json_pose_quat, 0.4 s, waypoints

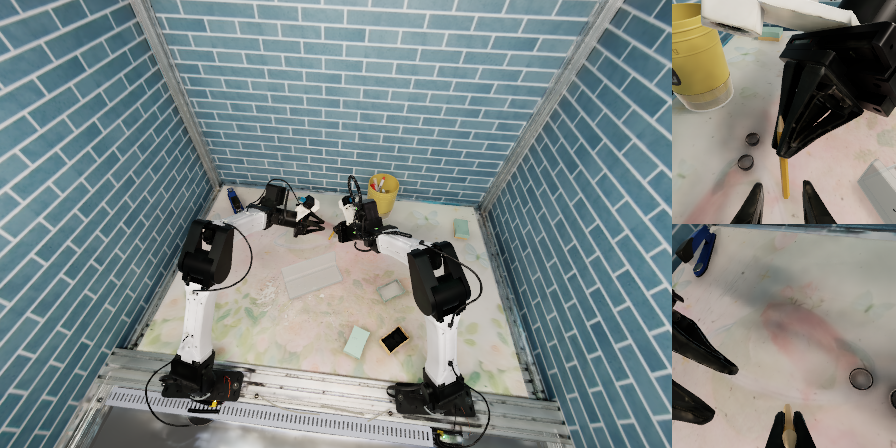R 484 -24 98, 51 62 -59, 53 -77 -35, 6. L 482 31 117, 11 -93 -35, -99 -11 -1, 26. Camera -122 -42 861, 64 2 -77, 5 -100 2
{"right": {"position": [0.484, -0.024, 0.098], "rotation": [0.278, -0.873, -0.189, -0.354], "gripper": 0.006}, "left": {"position": [0.482, 0.031, 0.117], "rotation": [0.377, 0.610, -0.552, 0.427], "gripper": 0.026}}

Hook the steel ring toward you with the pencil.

{"right": {"position": [0.481, -0.024, 0.117], "rotation": [0.285, -0.867, -0.188, -0.362], "gripper": 0.000}, "left": {"position": [0.479, 0.031, 0.106], "rotation": [0.393, 0.613, -0.546, 0.414]}}
